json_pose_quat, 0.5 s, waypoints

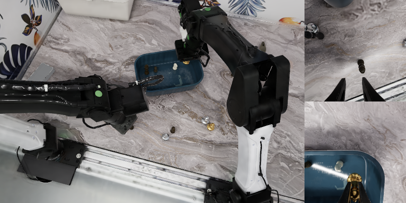R 424 -56 80, 21 7 -98, 41 -91 2, 12. L 141 96 81, 22 -6 -97, -42 -90 -4, 29. Camera -49 -50 722, 39 11 -92, 25 -97 -1
{"right": {"position": [0.424, -0.056, 0.080], "rotation": [0.013, -0.971, -0.210, -0.110], "gripper": 0.012}, "left": {"position": [0.141, 0.096, 0.081], "rotation": [0.005, 0.969, -0.218, 0.113], "gripper": 0.029}}

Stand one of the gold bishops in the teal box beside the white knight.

{"right": {"position": [0.424, -0.056, 0.075], "rotation": [0.025, -0.969, -0.223, -0.106], "gripper": 0.000}, "left": {"position": [0.137, 0.087, 0.082], "rotation": [0.025, 0.966, -0.232, 0.112]}}
